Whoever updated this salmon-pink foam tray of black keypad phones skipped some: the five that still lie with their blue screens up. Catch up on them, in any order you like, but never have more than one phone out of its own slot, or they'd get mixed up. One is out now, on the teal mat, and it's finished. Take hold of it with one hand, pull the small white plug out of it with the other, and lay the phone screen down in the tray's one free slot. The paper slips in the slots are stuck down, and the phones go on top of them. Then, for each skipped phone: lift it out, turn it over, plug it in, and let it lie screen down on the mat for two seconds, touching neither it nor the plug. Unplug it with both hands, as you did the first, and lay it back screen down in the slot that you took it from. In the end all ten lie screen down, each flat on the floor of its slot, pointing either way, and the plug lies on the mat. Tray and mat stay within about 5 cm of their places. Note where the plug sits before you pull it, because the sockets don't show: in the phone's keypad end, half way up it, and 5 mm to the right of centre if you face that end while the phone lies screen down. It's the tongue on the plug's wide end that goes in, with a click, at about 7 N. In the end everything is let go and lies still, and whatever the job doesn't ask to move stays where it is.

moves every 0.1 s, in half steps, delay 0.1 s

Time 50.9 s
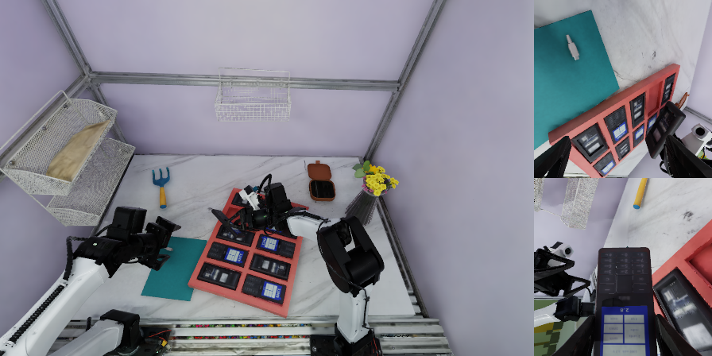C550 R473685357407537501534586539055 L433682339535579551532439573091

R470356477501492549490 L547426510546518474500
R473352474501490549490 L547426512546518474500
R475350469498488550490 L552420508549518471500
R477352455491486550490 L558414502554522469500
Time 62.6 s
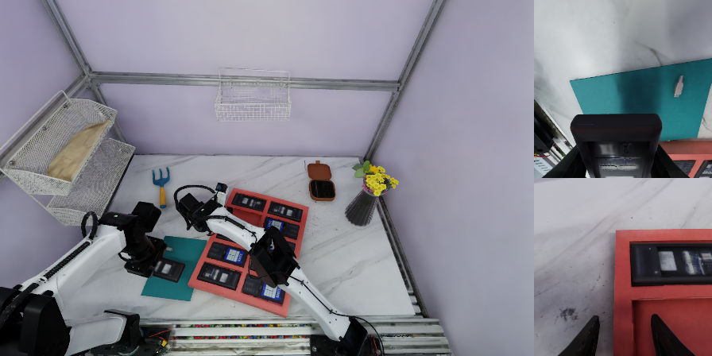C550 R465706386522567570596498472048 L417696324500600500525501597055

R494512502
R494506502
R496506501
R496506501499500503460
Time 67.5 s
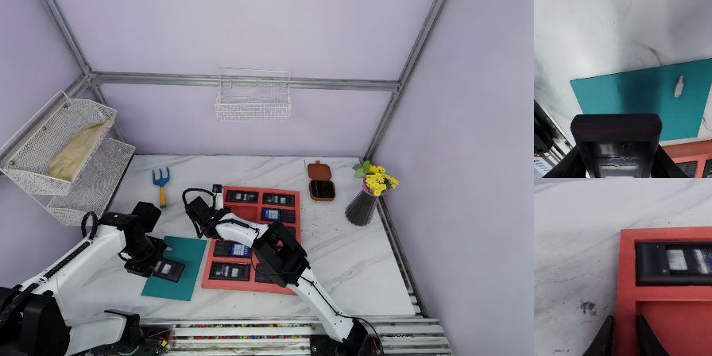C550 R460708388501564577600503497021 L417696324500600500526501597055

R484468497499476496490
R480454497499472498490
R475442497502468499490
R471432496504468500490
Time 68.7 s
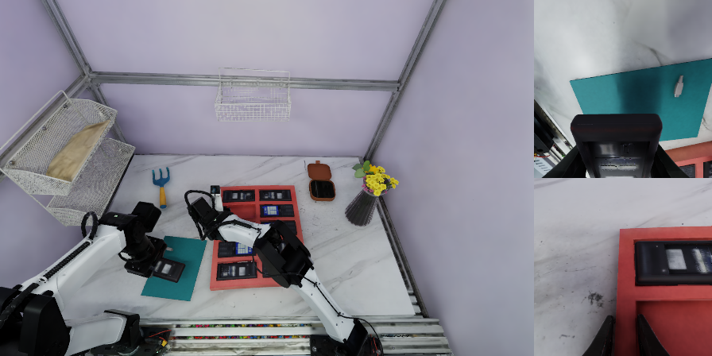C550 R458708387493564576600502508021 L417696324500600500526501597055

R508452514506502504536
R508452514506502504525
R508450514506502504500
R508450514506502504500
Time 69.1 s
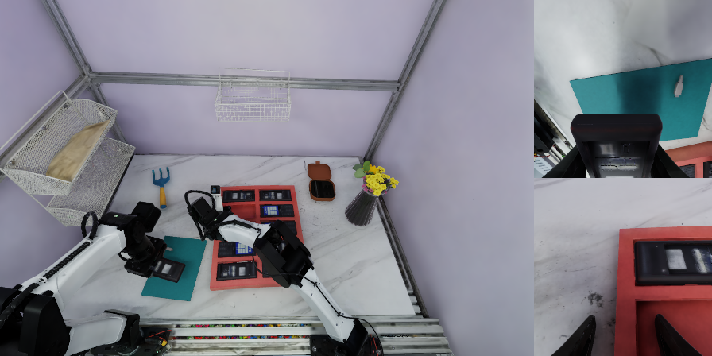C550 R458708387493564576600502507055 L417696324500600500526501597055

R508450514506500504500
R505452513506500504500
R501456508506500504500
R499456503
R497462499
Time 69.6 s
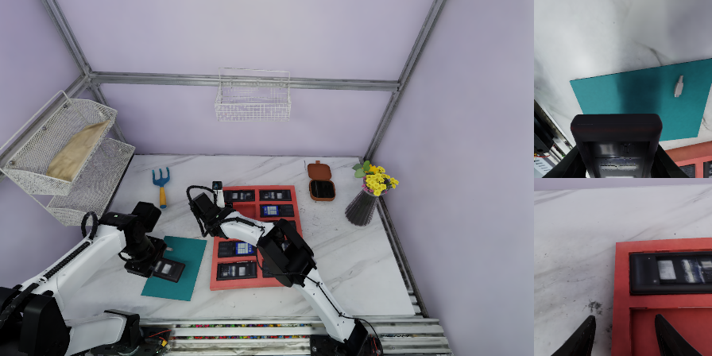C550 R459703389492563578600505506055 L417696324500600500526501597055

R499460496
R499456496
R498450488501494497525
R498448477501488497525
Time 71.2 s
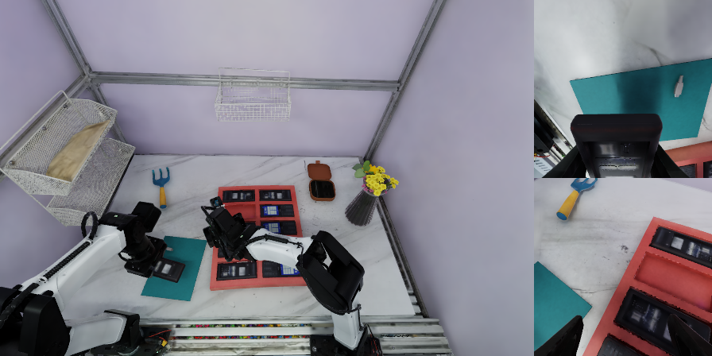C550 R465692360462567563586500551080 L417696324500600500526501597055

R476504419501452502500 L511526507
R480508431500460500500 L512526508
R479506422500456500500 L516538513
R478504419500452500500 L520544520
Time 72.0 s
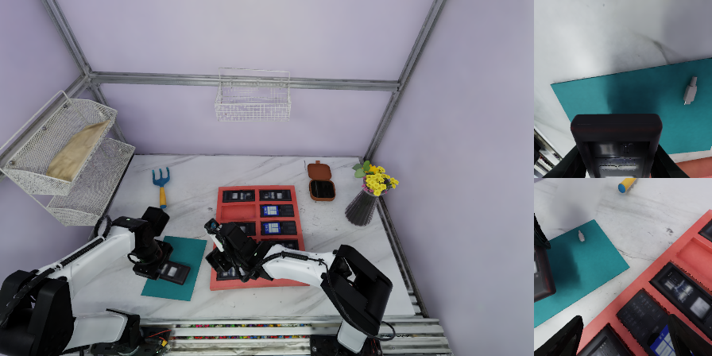C550 R465692339443569545562499579080 L420705325499600498527502596055

R486512424497460499500 L516534515
R490514429497462499500 L512526515
R493518430497462497500 L509526514
R492514439497468497500 L508524510
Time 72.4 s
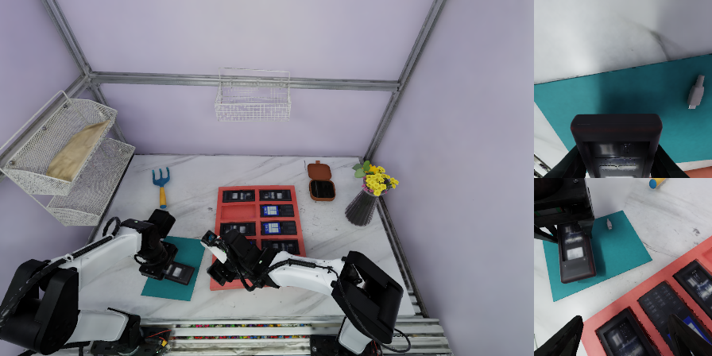C550 R465692330437570535548499588080 L422709327500600499527501596055

R490512446497472497500 L505520509
R494516451497476497500 L505516507
R496518455497478497500 L504514505
R497518458496480495500 L503514503
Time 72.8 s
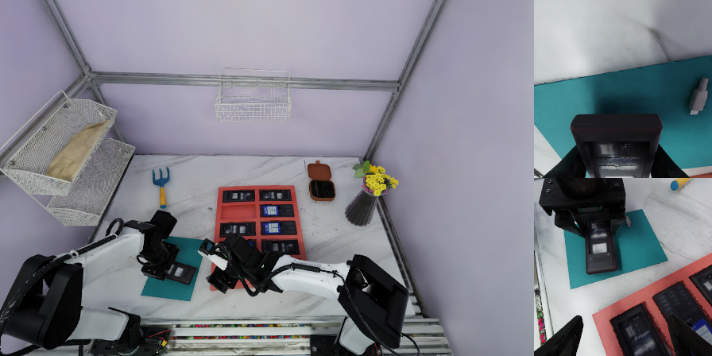C550 R465692324434570528538499593080 L423711328500600500527500596055

R496516461496480495500 L503514501
R496516461495482498500 L503514501
R496516461495482498500 L504514500
R495518465495484498500 L503512501
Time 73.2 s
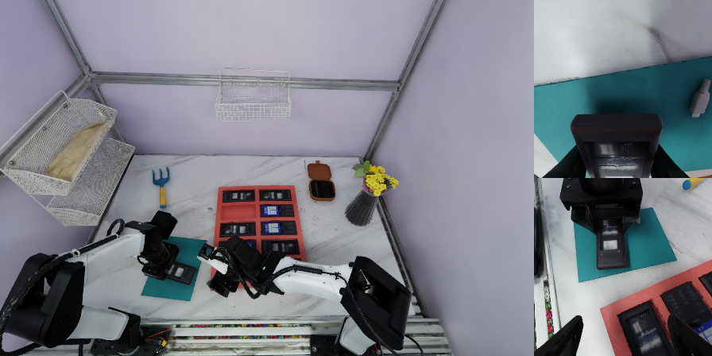C550 R465692321433570524532499595080 L423712328500600500527500596055

R494516472495488498500 L502510499
R495516476497490497500 L502508499
R496514478497492497500 L502508499
R496514478497492497500 L502508499
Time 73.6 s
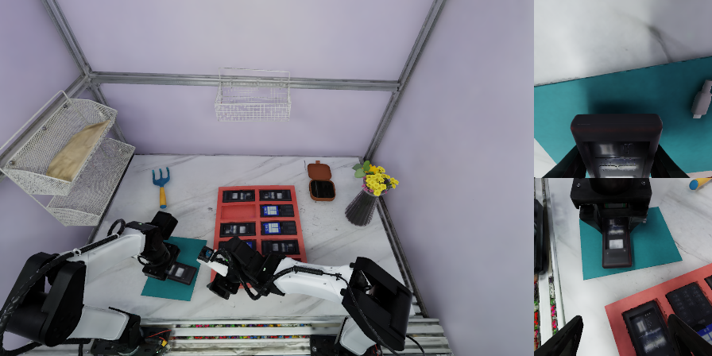C550 R465692319432570522530499595080 L423713328500600500527500596055

R497516480497492497500 L502506499
R498514484497494497500
R498512490
R499510496
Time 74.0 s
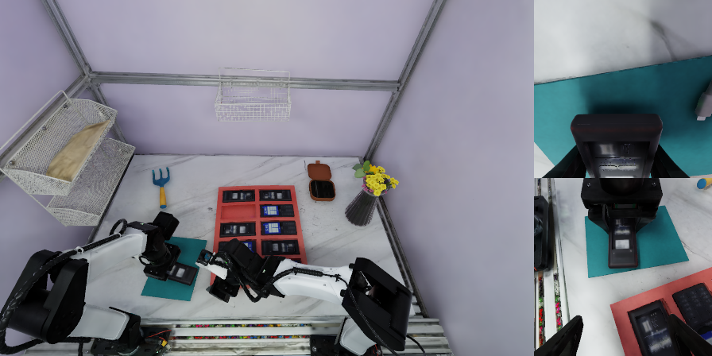C550 R464693317432571519527500596080 L423714328500600500526500597055

R499508498
R500510500
R500508500
R500508500
R500508500
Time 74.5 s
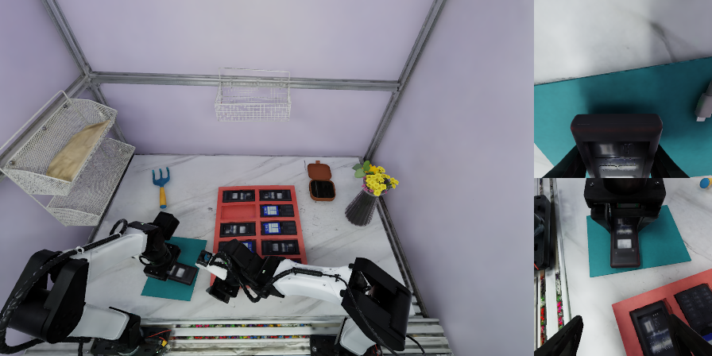C550 R464693317432571519526500596080 L423714328499600500526500597055

R500504500
hold
hold
hold
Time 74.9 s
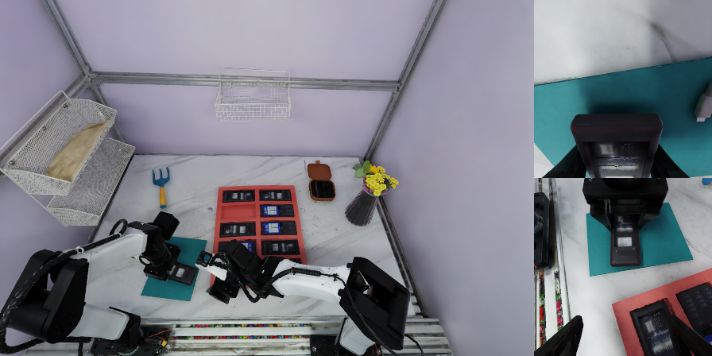C550 R464694317433572518526500596080 L423714328499600500526500597055

L500500500498502501526
L500500500498502501526
L500500500500502500519
hold
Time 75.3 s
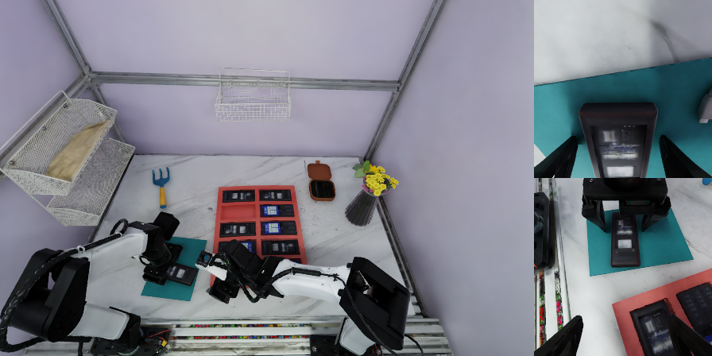C550 R464694317433572518526500596080 L423714328499600499526501597079

hold
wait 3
L501488502
L501478502
L501468502
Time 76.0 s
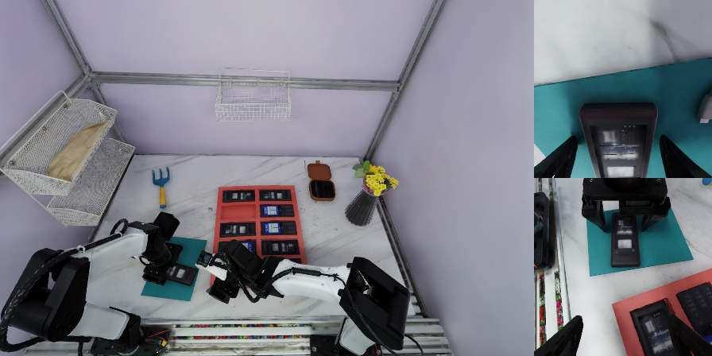C550 R464694317433572518526500596080 L423714328499600499526502596079

L501458504
R473512508 L497460510
R448524515 L494462513
R423530523 L487472528
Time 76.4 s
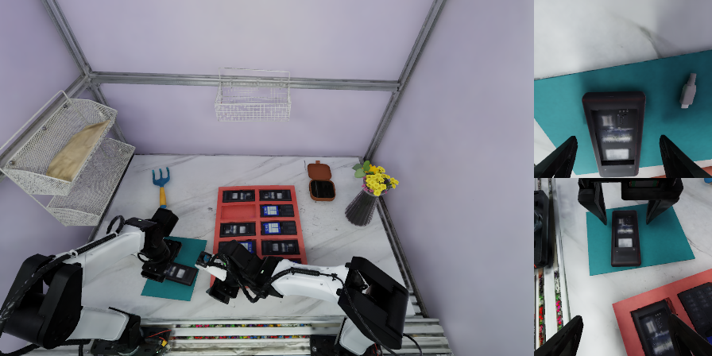C550 R463696316434573517526501597080 L424709329499600500527500596079

R415518530503502507500 L481480539496498501500
R431494528504502511500 L482490532
R442486526504504511500 L480500533494498500460
R449484524504504511500 L480502533496500500460
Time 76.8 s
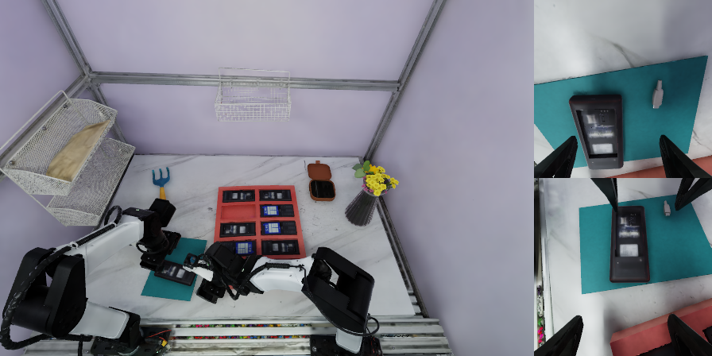C550 R454703319435575516525501597080 L422706335499600501526500596070

R450488521504502509500 L479500540497498499471
R460492517503502507500 L486500535497500499492
R465490515503502507500 L490500530
R469488514503502507500 L490500525
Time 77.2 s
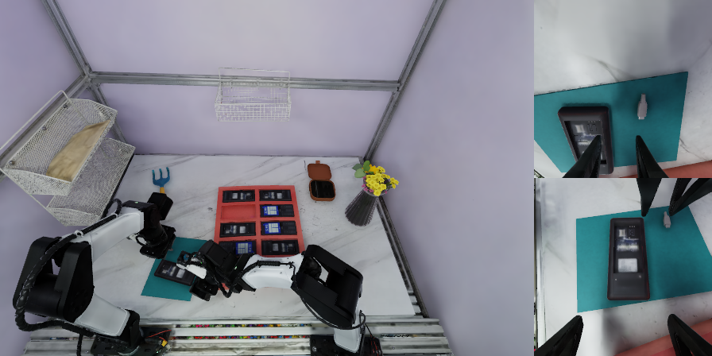C550 R449704320434574516525501597080 L419706340499600500526501597033

R469488514505502507500 L490502523
R471488513504502505500 L491502521
R471488513502504506500 L490502519
R473488512502502506500 L492502518
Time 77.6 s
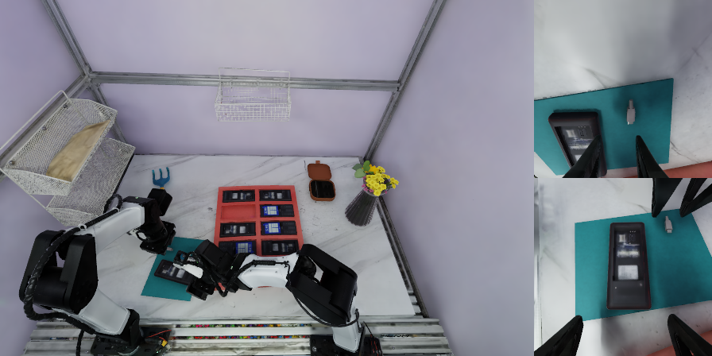C550 R446704321434573516525501597080 L418706344499600500527501596033

R477492513502502506500 L492500518497496499500
R483492511 L493502511
R486492509 L494502507
R486488509502502506500 L494502502
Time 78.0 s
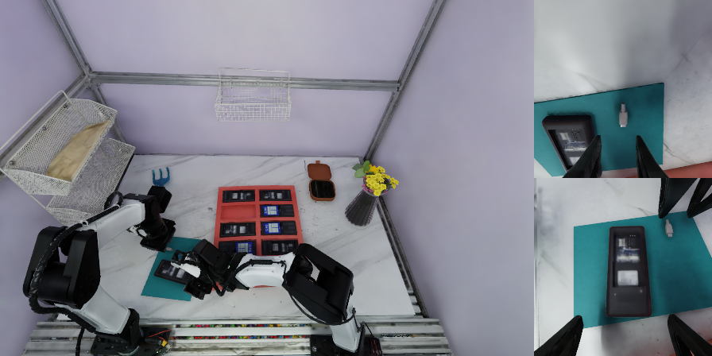C550 R444705321434573516525501597080 L418706346499600500526500596033

R486486509502502506500 L496502501
R486486509502502506500 L496502501
R486488509502502506500 L496502501
R492492507 L496502501
R495498504
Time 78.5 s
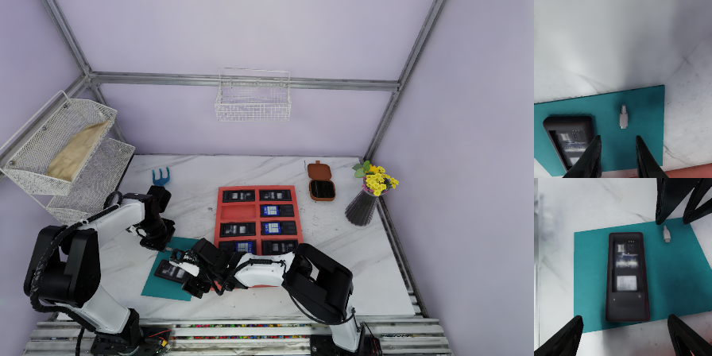C550 R443703322433572517525501597080 L417706346499600499526501597033

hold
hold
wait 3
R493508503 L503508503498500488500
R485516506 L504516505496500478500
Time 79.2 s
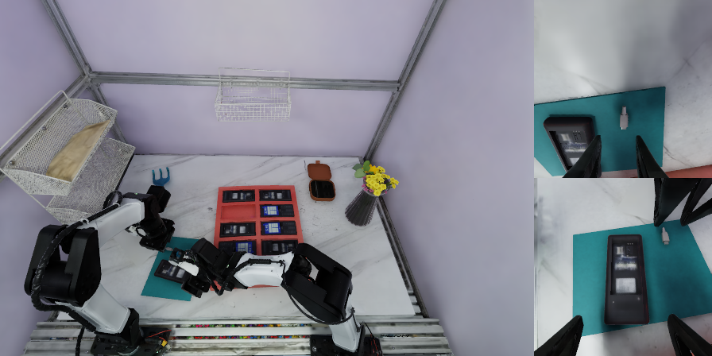C550 R442703323432571518526501597080 L417706346500600498525502597033

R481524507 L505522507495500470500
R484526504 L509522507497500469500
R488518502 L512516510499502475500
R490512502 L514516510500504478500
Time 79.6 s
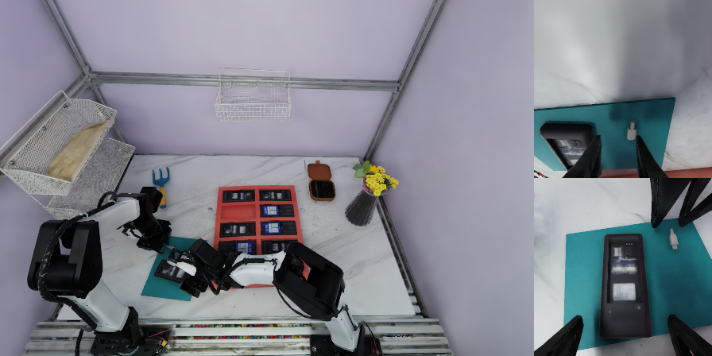C550 R440707324433572518526501597080 L416709346511599494523504597033

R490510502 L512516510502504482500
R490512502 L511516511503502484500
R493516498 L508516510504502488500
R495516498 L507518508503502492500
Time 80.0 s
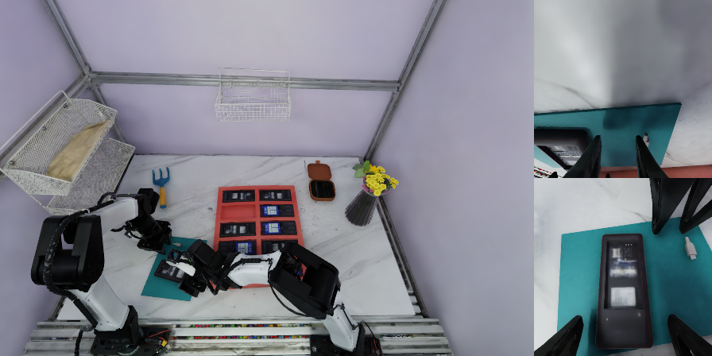C550 R439709324432571518526501597080 L417712346519598492524504597033

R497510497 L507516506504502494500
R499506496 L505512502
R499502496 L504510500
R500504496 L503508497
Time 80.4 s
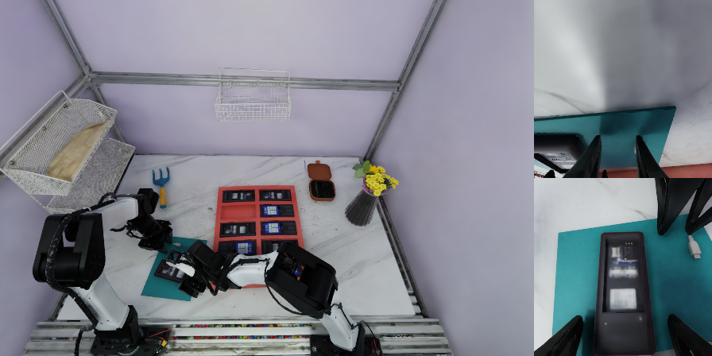C550 R438711325432571518526501597080 L417713348521597493524501597033

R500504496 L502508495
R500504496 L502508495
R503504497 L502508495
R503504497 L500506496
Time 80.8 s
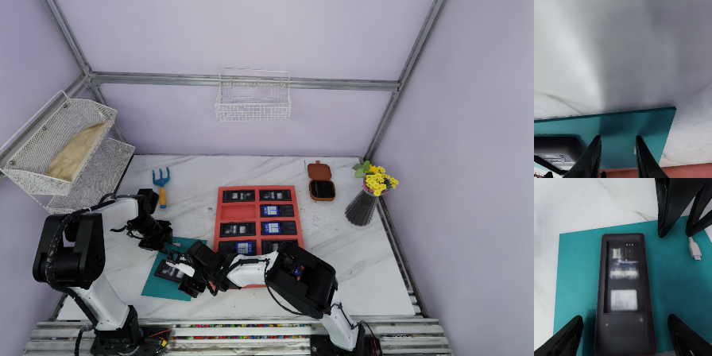C550 R438711324432571518526501597080 L417713348522597493525501597032

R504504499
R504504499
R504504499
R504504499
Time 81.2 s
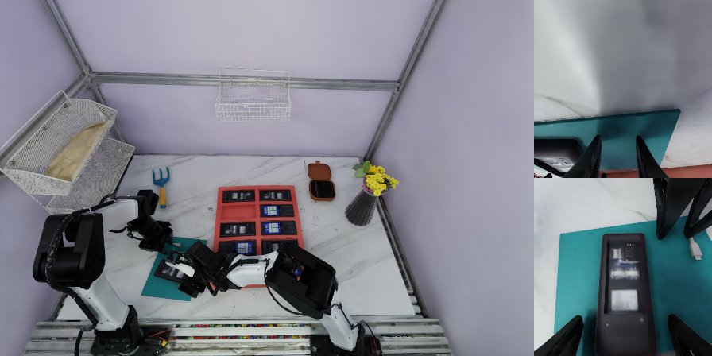C550 R438711324432571518526501597080 L417714347522597494525501597032

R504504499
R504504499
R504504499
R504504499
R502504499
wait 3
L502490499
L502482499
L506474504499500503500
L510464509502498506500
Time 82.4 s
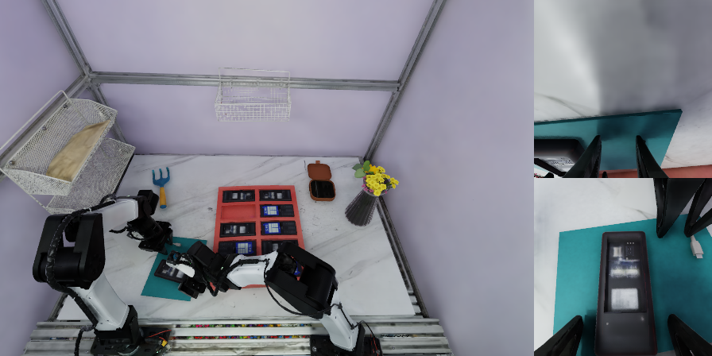C550 R438711324432571518526501597080 L417714347522597493525502597032

L516460520504498509500
L519462523505498513500
L519466523506498515500
L512472521506496515500
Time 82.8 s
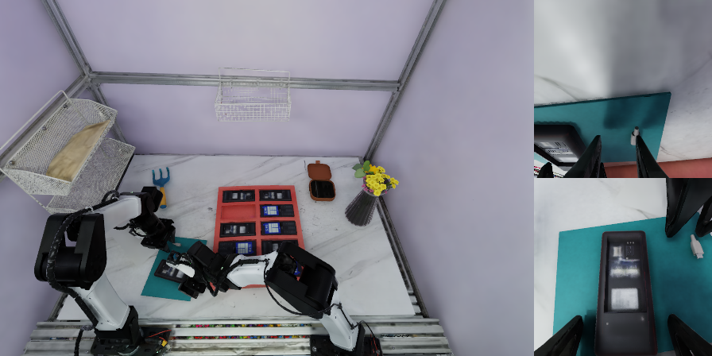C550 R438711324432571518526501597080 L420711348521598493525502597032

L509476518505494513500
L507476519505494513500
L510478520506496515500
L510480520505496513500
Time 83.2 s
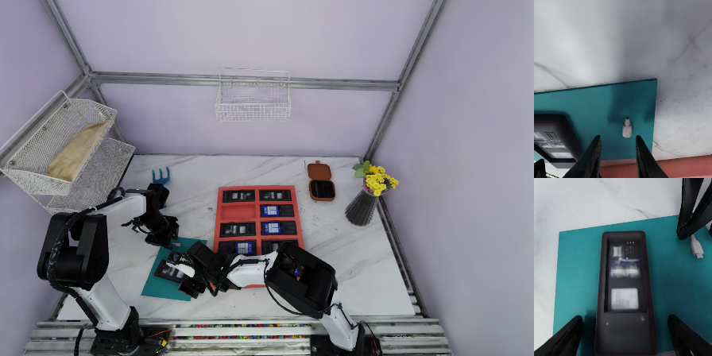C550 R438711324432571518526501597080 L422709350516598494525502597032

L504484516504496511500
L500486511503496507500
L497488508503496507500
L498488507502496506500
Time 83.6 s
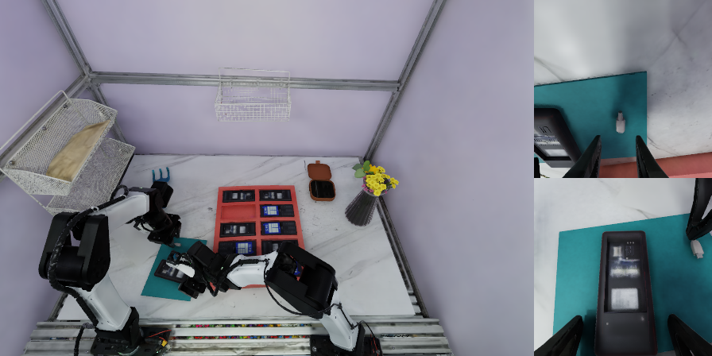C550 R438711324432571518526501597080 L423708351514599495524501597032

L498488507502498506500
L499488509502498506500
L499490509
L500492506
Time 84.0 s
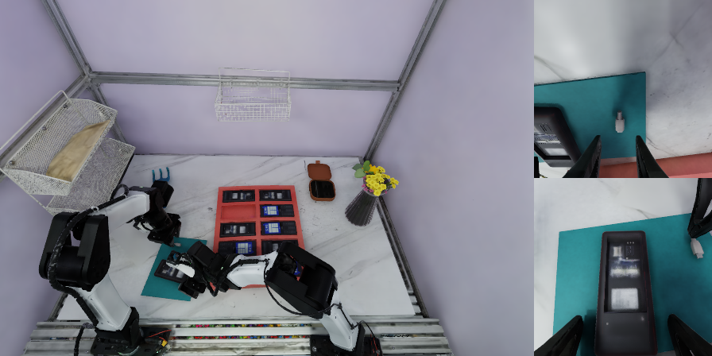C550 R438711324432571518526501597080 L423708352512599496523501597032

hold
hold
hold
hold
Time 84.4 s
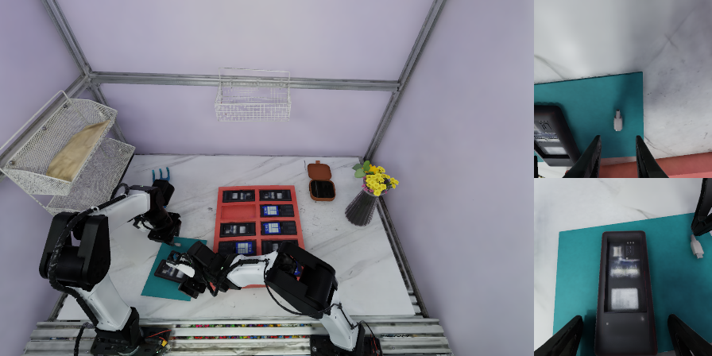C550 R438711324432571518526501597080 L423707352511599496523502597032

hold
L502510499499500492500
L504520499498502484500
L504520499498502484500
L505528496496502484500
L506530493496502484500
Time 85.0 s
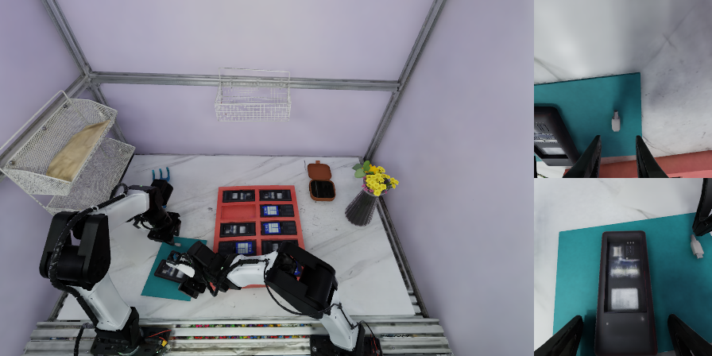C550 R438711324432571518526501597080 L423708353514599496523501597032

L505534492496502484500
L503528492497502486500
L504528494498502488500
L505528496498502490500
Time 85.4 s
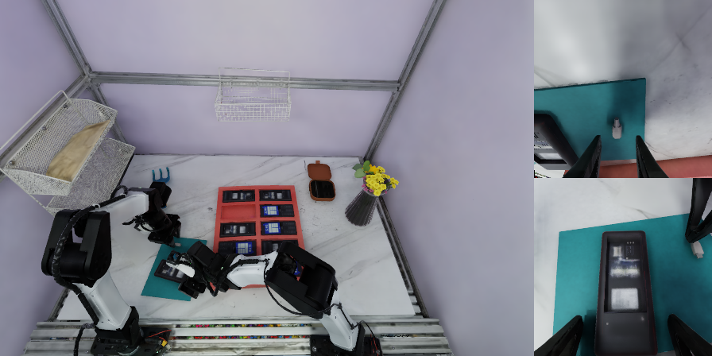C550 R438711324432571518526501597080 L423710353518598494523502597032

L504526494498502490500
L502522493499502492500
L500516494500502494500
L500514494500502494500
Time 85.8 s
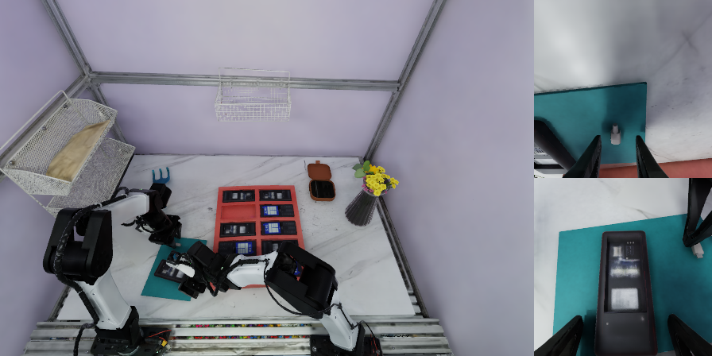C550 R438711324432571518526501597080 L424712353520598494523501597032

L502514493498502494500
L502514493498500494500
L502512493
L501508497
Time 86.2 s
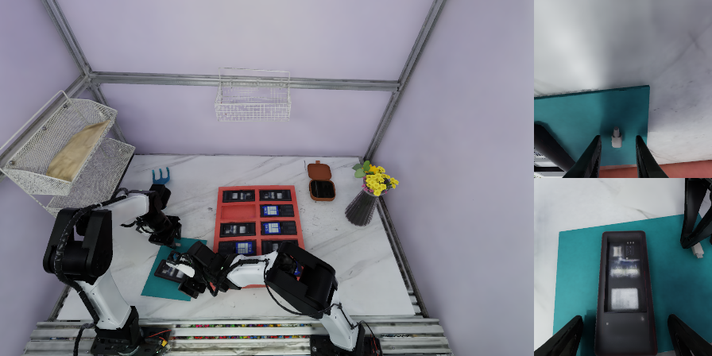C550 R438711324432571518526501597080 L424713352521598494523501597032

hold
hold
hold
hold
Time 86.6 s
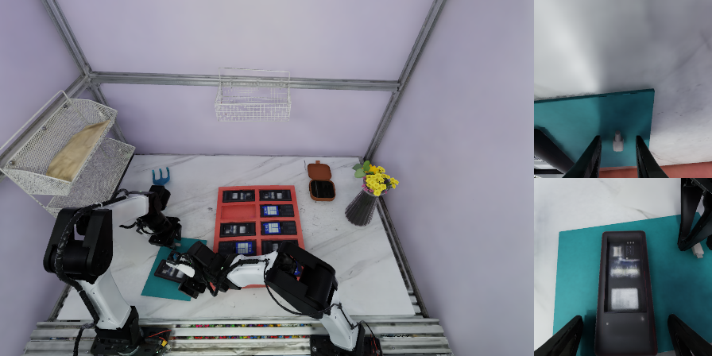C550 R438711324432571518526501597080 L424714352522597494523501597032

R500500500500500500460 L500500500500500500467
R500500500500500500460 L500500500500500500467
R500500500500500500479 L499500498500500500488
R500500500500500500487 L499500498500500500492
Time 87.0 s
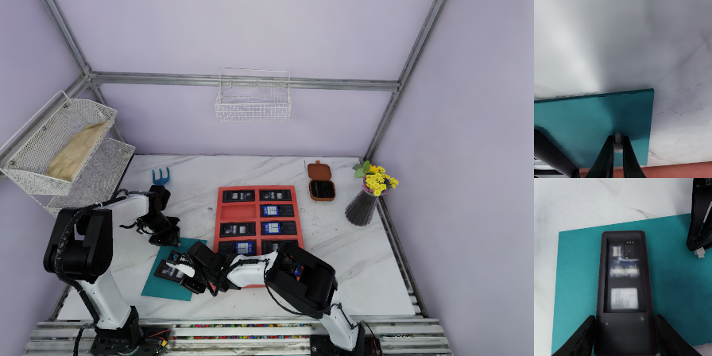C550 R438711324432571518526501597055 L424714352522597494523501597009

R500500500500500500487 L500500500500500500492
R500500500500500500487 L499498498500500500492
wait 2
L499496498
L499492498
L493490494
L486486490
L473486480
L463486471
L454486464
